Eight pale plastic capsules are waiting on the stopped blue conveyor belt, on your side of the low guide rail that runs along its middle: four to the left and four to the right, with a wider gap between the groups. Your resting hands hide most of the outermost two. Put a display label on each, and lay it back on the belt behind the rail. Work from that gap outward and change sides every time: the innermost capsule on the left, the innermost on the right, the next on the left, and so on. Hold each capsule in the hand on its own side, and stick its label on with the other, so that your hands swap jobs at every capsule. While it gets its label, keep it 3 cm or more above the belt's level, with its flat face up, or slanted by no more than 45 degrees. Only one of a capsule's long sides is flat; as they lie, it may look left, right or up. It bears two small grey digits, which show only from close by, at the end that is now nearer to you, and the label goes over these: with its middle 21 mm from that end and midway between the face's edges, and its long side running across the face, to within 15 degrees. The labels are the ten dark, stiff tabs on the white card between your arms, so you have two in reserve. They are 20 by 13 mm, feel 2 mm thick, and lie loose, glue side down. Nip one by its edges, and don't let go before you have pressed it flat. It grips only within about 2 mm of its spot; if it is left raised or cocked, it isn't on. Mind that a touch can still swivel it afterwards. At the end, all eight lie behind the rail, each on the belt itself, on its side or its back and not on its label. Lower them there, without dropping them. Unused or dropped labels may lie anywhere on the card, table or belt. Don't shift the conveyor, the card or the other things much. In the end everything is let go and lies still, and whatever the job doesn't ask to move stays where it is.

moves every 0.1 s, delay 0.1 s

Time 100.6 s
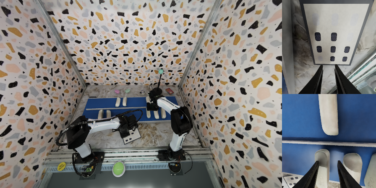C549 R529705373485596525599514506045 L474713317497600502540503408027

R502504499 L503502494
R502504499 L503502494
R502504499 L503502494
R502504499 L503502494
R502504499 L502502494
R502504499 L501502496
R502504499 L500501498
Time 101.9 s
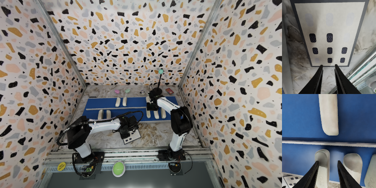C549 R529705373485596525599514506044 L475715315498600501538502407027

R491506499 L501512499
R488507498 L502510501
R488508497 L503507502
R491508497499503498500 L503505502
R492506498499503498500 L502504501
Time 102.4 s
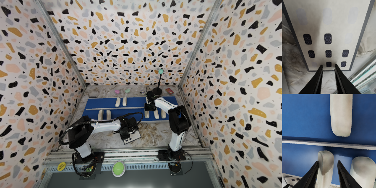C549 R523708373484596524599514509044 L475718315499600501537501407027

R492503499501503499500 L501505500
R491502501502504499500 L500506500
R491503501502503500500 L500505500
R493505501502503500500 L500503500
R497503501502503501500 L500503500
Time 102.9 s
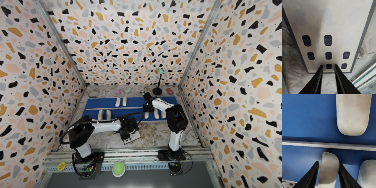C549 R521712372486596523599512508044 L475719315499600501537501407027

R498500501502503501500 L500503500
L500503500
L500503500
R499499499501502500492 L500503500
R499499499500502500492 L500502500
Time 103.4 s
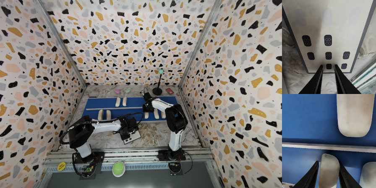C549 R520712373486596524599512507043 L475719315499600501537501407027

R499499498500501501495 L500502500
R498499498 L500502500
R498499498 L500502500
R498499498 L500502500
R498499498500500501482 L500502500
R498499498500500501482 L500502500
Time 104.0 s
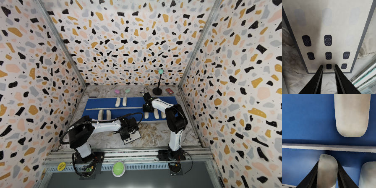C549 R521712373487596525599512506037 L475719315499600501537501407027

R498499498500500501483 L500502500
R498499497500500501483 L500502500
R498499497500500501483 L500502500
R499490495499499500490 L500502500
R500482494498499500490 L500502500
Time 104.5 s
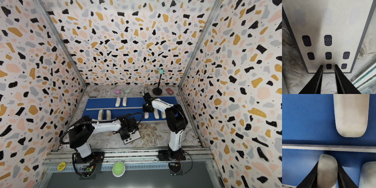C549 R521712373487596525599512505036 L475719315499600501537501407027

R500460493 L500502500
R500439493 L500502500
R497431500 L500502500
R496433503504499503490 L500502500
R499452499503499502490 L500502500
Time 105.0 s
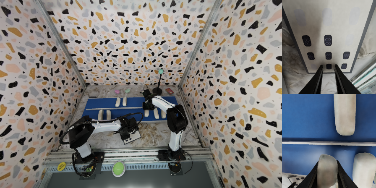C549 R520702374488597523599511505036 L475719315499600501537501407027

R501470494 L500502500
R501478494 L500502500
R500478497 L500502500
R499477499503500502490 L500502500
R498477501504500503490 L500502500
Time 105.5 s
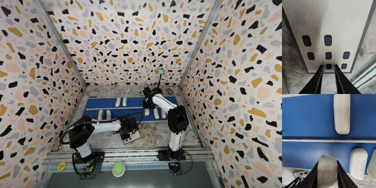C549 R521698372489597521599510505036 L475719315499600501537501407027

R498478502504500503490 L500502500
R498482502503500502490 L500502500
R499491501 L500502500
L500502500
R500504498 L500502500
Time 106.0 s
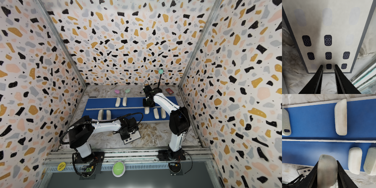C549 R520691373487596525599512506036 L475719315499600501537501407027

R500504499 L500502500
R500504500 L500502500
R500503500 L500502500
R500503500 L500502500
R500503500 L500502500
R500503500 L500502500
R500503500 L500502500
R500503500 L500502500
R500503500 L500502500
R500503500 L500502500
R500503500 L500502500
R500503500 L500502500
R500503500 L500502500
R500503500 L500502500
R498502502502501503490 L500502500500500500481
R495501504505503506490 L500502500500500500480
R490496508511507513490 L499502502501500501490
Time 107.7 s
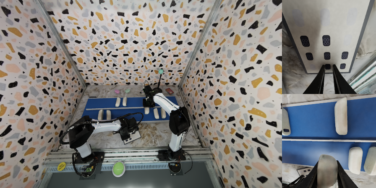C549 R520692373487596525599513505036 L476719314500600500537500407015

R485487514518511520490 L498502502
R481473519525514526490 L498494502
R478462526530516530490 L498485502
R477456530532517533490 L498478502
R477453531533517534490 L499471503
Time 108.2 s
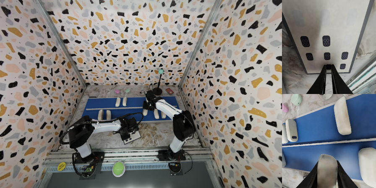C549 R517695373473587541595532494036 L476719314500600500537500407012

R479451528533517534490 L501464506500493499500
R481447526533517534490 L501460509500487497500
R487446523533519533490 L501459517497468494500
R494446522533521532490 L500460524493451491500
R492446518532521532490 L501461530490438489500
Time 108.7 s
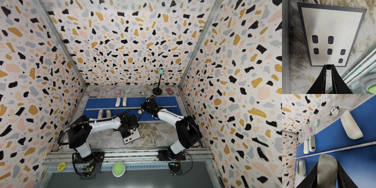C549 R511692376460563567577562488036 L477712317501600498550498414012

R487444515532520532490 L503462530489432488500
R481443511532519532490 L505463529488430488500
R480446509531519531490 L505464529487429488500
R480463505525517527490 L498466521484435492500
R481475502521515524490 L491467513482441495500
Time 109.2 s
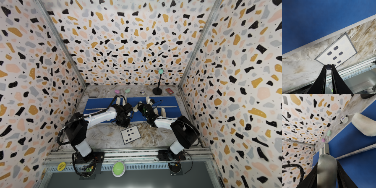C549 R502687376460533585555583494036 L477703330517598494596482478012

R482482500517511519490 L488460521482450496500
R484486500514509515490 L488452533483456496500
R490484501511507512490 L494443558490458492500
R494482503509506510490 L498442570496460490500
R499478505508505509490 L506456558498468491500
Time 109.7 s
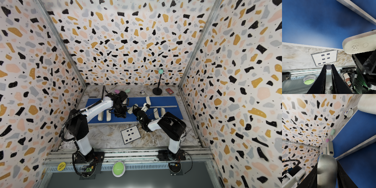C549 R493692373462522590546589498036 L474689348529596495588475539012

R501476506508504508490 L514469543498476492500
R502476507508504507490 L514484520496485495500
R502477507508504507490 L513490508496491497500
R501478506507503506490 L507490500497495498500
R501479506507503506490 L505486498499497498500
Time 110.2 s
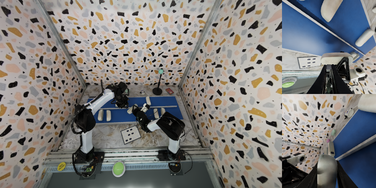C549 R493692373463520591544590498036 L478683364535594503575470560012

R501480505506503505490 L502485498499498498500
R500483505505502504490 L501485498
R500487503504501503490 L501486498
R499492502 L500488497
R499497500 L500490498
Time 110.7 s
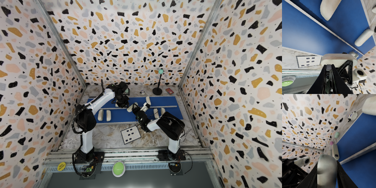C549 R493687374465512593539592502036 L479682364536593503573470561011

L500493498
L500494499
L500496500
L499497500
L499498501
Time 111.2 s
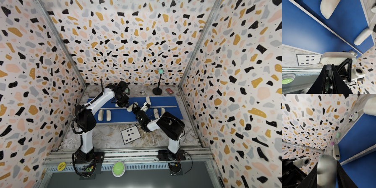C549 R493686374465512593539592503036 L479680363536593502573470562011

L500498501
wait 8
L500499499501503501500
L501500497501505501500
L500501496501505502500
L500503494500504502500
L501504494500503502500
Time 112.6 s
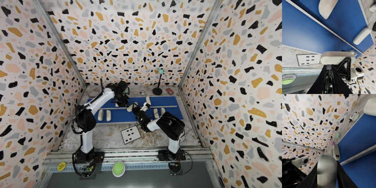C549 R493686374465512593539592503036 L480680363536593503574469560011

L501505495
L500505495
L500506496
L499507496
L499507496
L499508497
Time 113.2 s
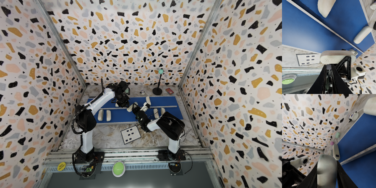C549 R493687374464512593539592503036 L480680363536593502575470559011

L500507497
L500507497
L500507497
L500507497
L499507498
L499508497
L499506498
L500504500
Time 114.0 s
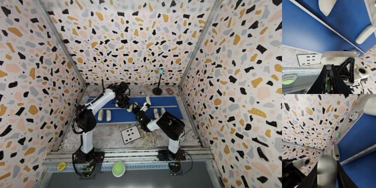C549 R493687374464512593539592503036 L480682362536593501575471559011

L501503501
L501505501
L501507500
L502508501
L502508500
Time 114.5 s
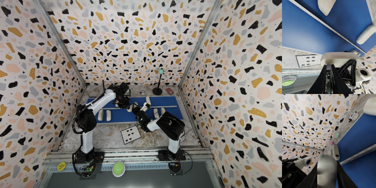C549 R493687374464513593540592503036 L481684362535594501576471559011

L504508500
L504508500
R500497500 L503506500
R500497500 L503504500
R500498500 L502502500
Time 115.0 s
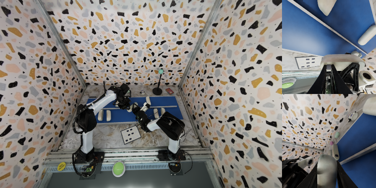C549 R493687374464513593540592502036 L481686362535594501576471558011

R500498500 L502502500
R500498500 L502502500
R500498500 L502502500
R500498500 L502502500
R500498500 L502502500
R500498500 L502501499
L502501499
R499498500
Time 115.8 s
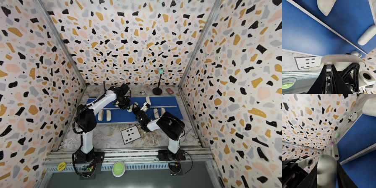C549 R493687374465513593540592502036 L482686362535594502576471558011

R499498500
R499498500
R499498500
hold
hold
R500498500
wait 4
L500501499499500500511
L500501499499500500511
L500501499499500500508
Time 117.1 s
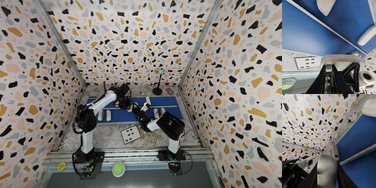C549 R493687375466513593540592502036 L482686362535594502576470558017

R498499499
R499499499
R499499499
R499499499 L496492500499500500512
R499499499 L492483499499500500512
R499499499 L490474500500500499507
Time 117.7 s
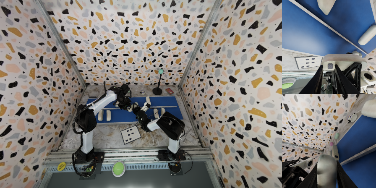C549 R493687375466512593539592502036 L482686361534594501576471558030

L487469502
R501507499498501497490 L487475502
R504511501496502496490 L488483502
R505511501496502495490 L488489504
R505511501496502496490 L488491505
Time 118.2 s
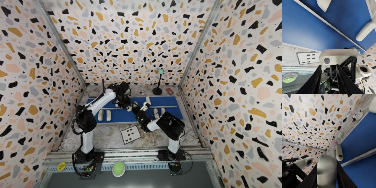C549 R492684374463509592536593506036 L482680360536593499577471557033

R504509501497502496490 L489490507
R503505501498502497490 L490490507503499501500
R503502501 L491491507
R502499501 L494495504
R501497501 L496498502
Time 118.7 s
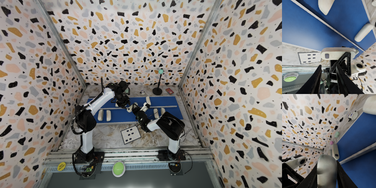C549 R493688374464514592540592502035 L480678361536593500576470558033

R500496501 L497499501
R500495501 L498499501
R499495500 L499499502
R499495500
R499496500
